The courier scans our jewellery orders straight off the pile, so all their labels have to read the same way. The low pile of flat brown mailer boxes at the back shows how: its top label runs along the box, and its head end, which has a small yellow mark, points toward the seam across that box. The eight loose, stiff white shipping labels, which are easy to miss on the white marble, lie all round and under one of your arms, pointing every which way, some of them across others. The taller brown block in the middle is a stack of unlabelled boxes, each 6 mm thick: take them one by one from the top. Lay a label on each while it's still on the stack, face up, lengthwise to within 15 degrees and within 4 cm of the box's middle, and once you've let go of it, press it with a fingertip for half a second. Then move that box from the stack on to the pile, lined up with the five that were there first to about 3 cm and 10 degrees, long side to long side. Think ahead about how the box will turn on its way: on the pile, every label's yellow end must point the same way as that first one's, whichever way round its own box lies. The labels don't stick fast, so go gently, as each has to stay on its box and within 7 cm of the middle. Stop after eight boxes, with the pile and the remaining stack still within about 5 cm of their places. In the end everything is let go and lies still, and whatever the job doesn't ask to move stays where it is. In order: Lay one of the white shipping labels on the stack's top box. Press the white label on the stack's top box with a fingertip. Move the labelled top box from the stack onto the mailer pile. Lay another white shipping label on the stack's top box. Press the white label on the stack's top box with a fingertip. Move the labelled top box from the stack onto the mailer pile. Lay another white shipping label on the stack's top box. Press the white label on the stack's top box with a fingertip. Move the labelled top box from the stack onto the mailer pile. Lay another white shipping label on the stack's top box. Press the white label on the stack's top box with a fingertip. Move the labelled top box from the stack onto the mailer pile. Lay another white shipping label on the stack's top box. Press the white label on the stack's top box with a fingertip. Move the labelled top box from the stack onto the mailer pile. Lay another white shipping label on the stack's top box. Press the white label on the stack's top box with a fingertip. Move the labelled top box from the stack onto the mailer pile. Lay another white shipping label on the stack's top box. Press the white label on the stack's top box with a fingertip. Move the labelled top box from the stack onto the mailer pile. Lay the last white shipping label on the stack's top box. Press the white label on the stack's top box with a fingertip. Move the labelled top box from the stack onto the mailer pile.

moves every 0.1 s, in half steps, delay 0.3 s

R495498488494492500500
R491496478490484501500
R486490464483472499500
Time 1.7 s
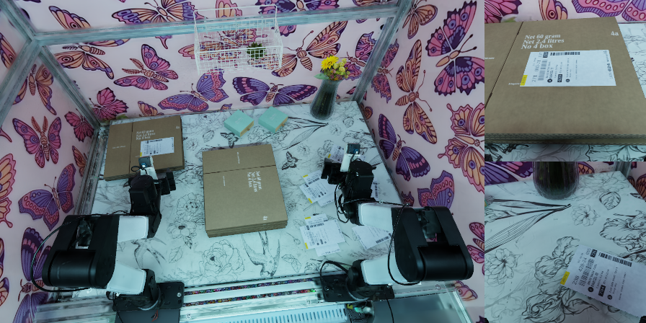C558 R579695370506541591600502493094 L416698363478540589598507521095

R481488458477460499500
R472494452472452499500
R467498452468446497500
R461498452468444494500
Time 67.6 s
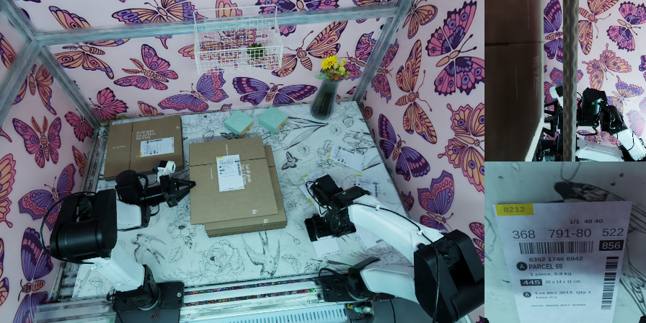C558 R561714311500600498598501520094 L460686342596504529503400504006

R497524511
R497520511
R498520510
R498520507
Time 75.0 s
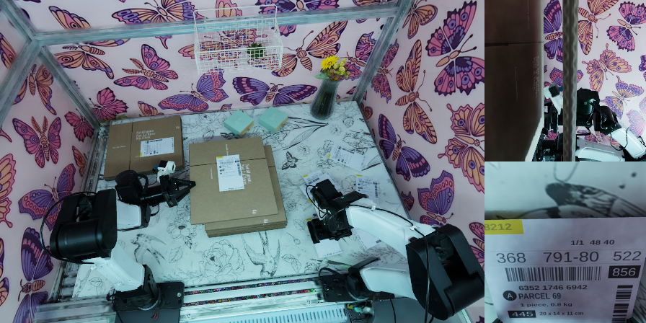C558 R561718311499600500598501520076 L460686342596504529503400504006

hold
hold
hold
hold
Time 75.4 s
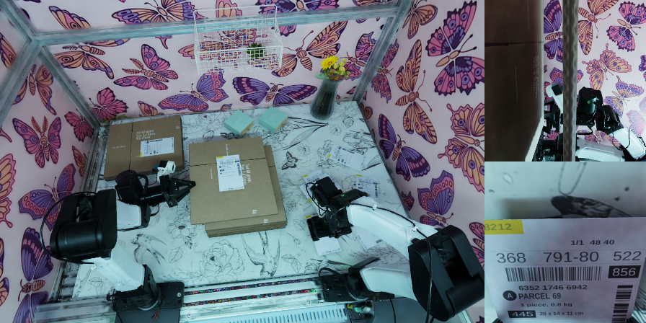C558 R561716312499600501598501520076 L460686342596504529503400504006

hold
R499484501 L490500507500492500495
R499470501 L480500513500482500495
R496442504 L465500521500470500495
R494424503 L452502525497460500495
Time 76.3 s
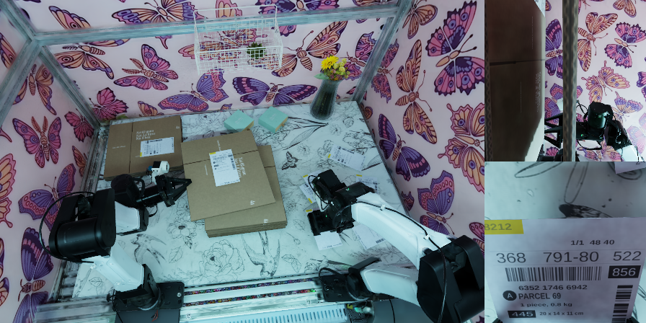C558 R559703316497600505598502521076 L454686347589504545502400504006

R464450506490506495500 L451496526500458500495
R453468514489506494500 L448494529501456501495
R447484516489506494500 L449492528504458502495
R441494524493508495500 L449488528504456502495
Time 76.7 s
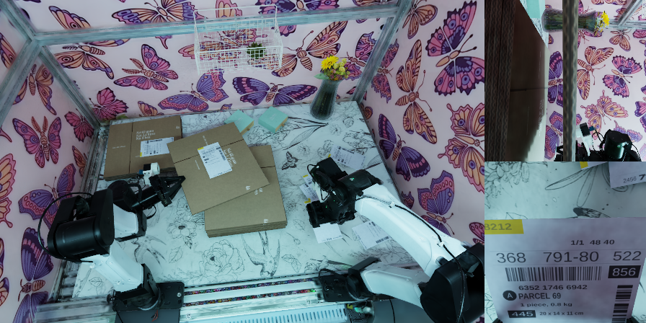C558 R555692317496600505598503521076 L449686350581505558501400506006

R436502531494510497500 L446486527506454503495
R435508533496508496500 L448486526506456503495
R430510537497508497500 L445484526506456503495
R426510541499508499500 L441484527506454503495
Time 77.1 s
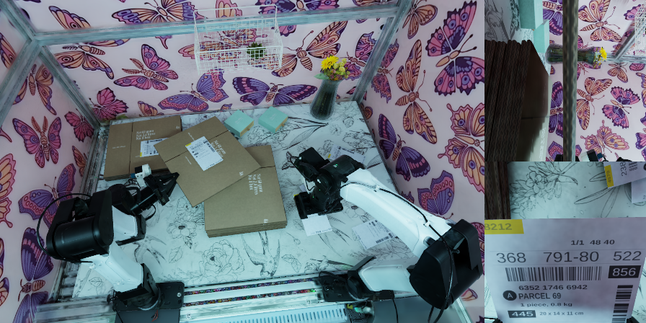C558 R543690322498600501598502520076 L442688355567507574500400508006

R429510541499508499500 L444484524506456503495
R427510542499508499500 L444482524507454502495
R425512542499508499500 L442482523507454502495
R429512538499508499500 L447482522507456502495
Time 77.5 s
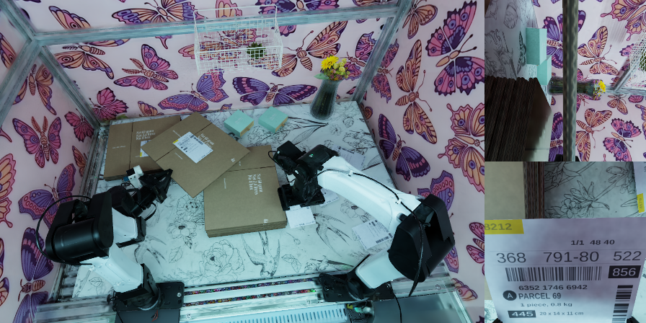C558 R532690329498600501598502519076 L435688359551508586500400509006

R429514535497508497500 L447480522507456502495
R431516534496506496500 L450480522507456502495
R432516532495506494500 L451480521508458503495
R432518532496506493500 L447478522508456503495
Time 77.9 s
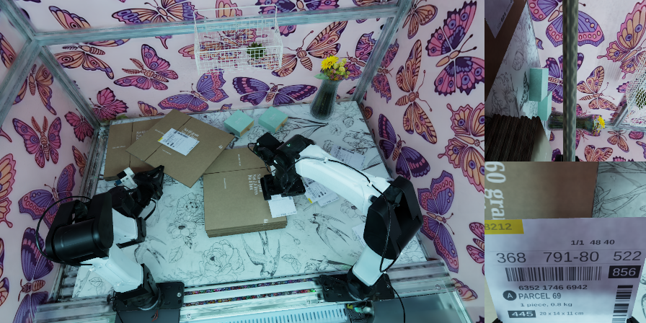C558 R520690337497600502599503517076 L427688363533509594499401510006

R434520531496506493500 L442478523508454503495
R438520527495506494500 L444476524508456503495
R437522528493506493500 L441480527507454502495
R435524530493506493500 L438488527504450502495
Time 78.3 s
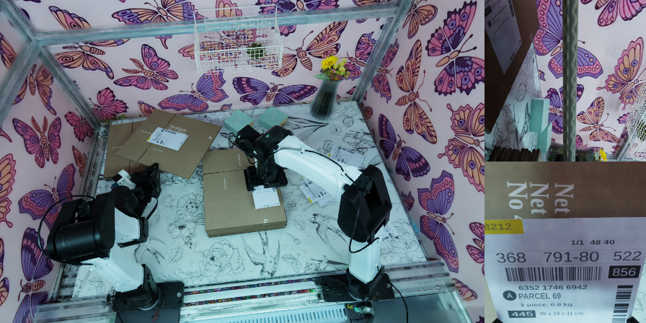C558 R508690343496600502599504516076 L421688366517510598498401510006

R444526522492504491500 L445496523501456501495
R457540512492504491500 L438506524501450501495
R469552504492504488500 L431516525499446501495
R483556499492504488500 L434526523497446500495
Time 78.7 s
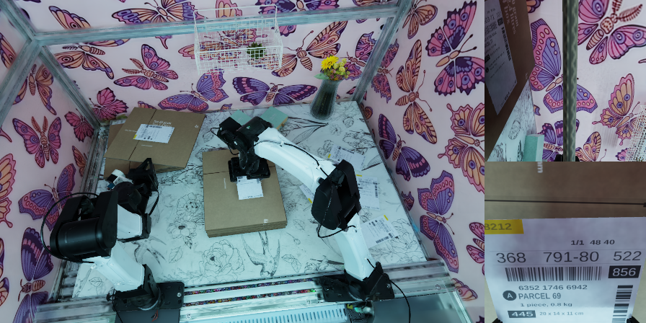C558 R496690351494600503599505514076 L414687370497508600498400508006

R493558495493502490500 L438526516499452501495
R500546492495502491519 L454528507499466501495
R502536493496502493519 L469530499499478501495
R499530496497502494511 L483526496501486499495
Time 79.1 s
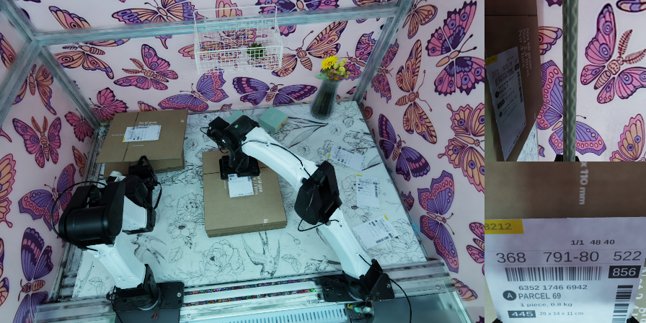C558 R492694352496600501599504513076 L407692375475512596497401512006

R499528496 L490520498503492500495
R499514496 L494514500506494500495
R499500496500502497500 L496510501506496500495
R499490499501502499500 L496510498
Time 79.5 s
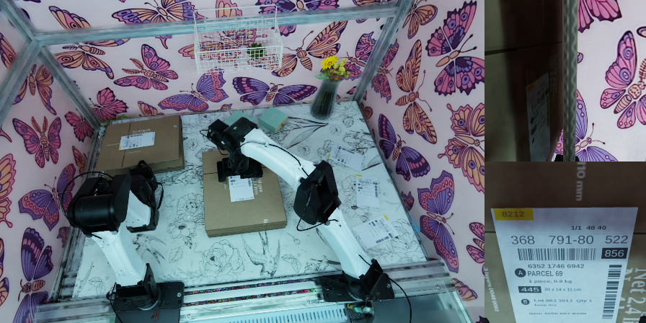C558 R492695352497600500599503513094 L403701374467517593496401517006

R499486499503500500500 L497510497
R495488494501500504500 L497508497500496500514
R489492491498500507500 L497506497499496499514
R486492488497500511500 L497506500483496496514
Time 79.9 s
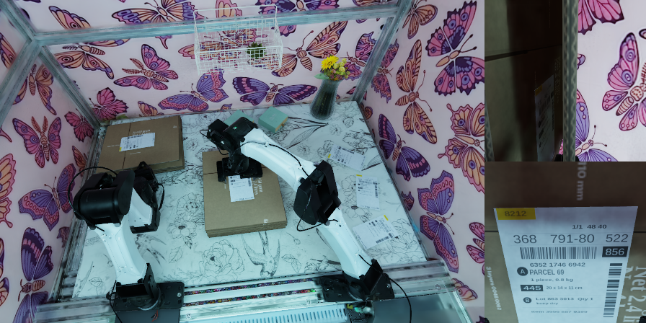C558 R492694352497600500599503512094 L403702375467515593496401515006

R482488486495500513500 L497508503469496493500
R486488488498500510500 L496506504458496493506
R489484494500500508500 L497508503451496491505
R493484495503500506500 L497532494440496490507
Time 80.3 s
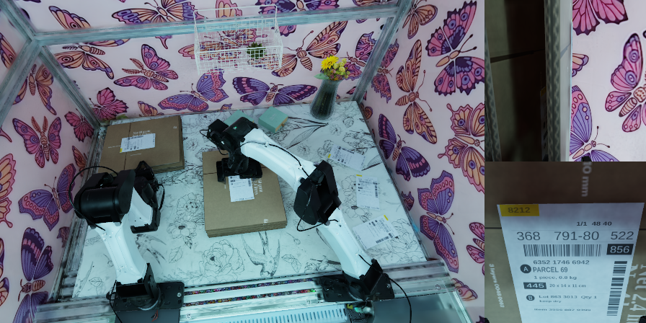C558 R491695350495600497599506512094 L403702376467521592494402520022

R494482497 L498554483433498489505
R496484498 L500562470430498488500
R496484498 L502562460430498488500
R497486497 L508554447445498491500
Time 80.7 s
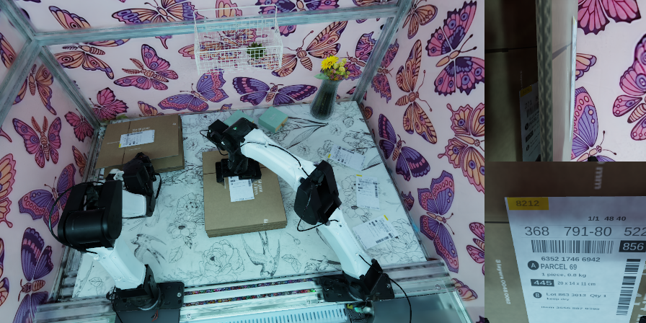C558 R491695350493600497599507512094 L402698380468536588491407535030

R497490497 L510544440462498494500
L508536438476498498500
L504524451485498498500
L502516458490498498500
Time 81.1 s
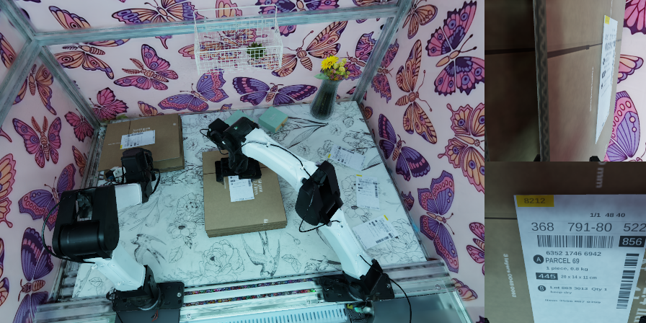C558 R490693350492600498599509512094 L403704376470557576488418556030

L502510463493498501500
L505510461493498501500
L504508463494498500500
L503504465
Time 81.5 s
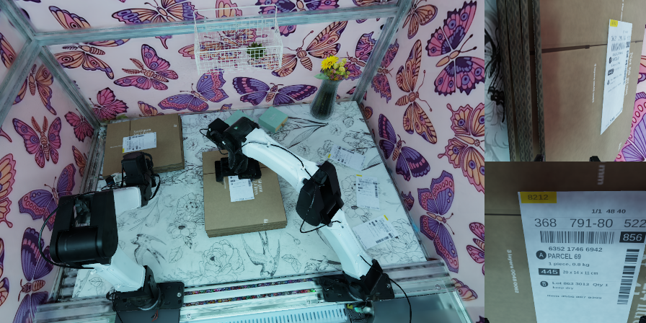C558 R490693349491600498599509512094 L404706371470561574487421560030

L503504468
L501504475
L501506480
L501506483
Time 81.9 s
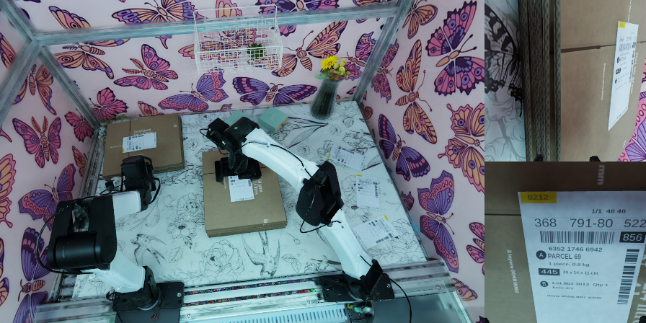C558 R490693349491600498599509512094 L404706368471561574487421560030

L501506483
L501506483
L499504484
L500504489
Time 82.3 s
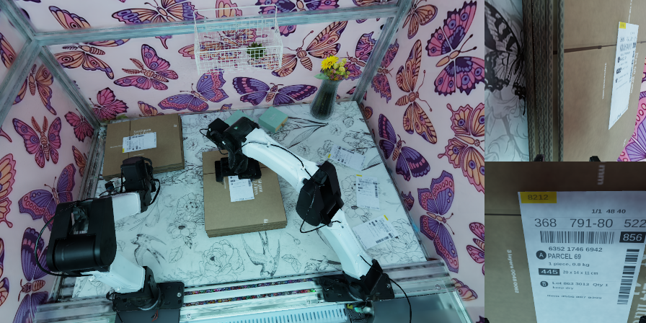C558 R490693349491600498599509512094 L404707368471561574486421560030

L500506492
L499506493
L497504497
hold
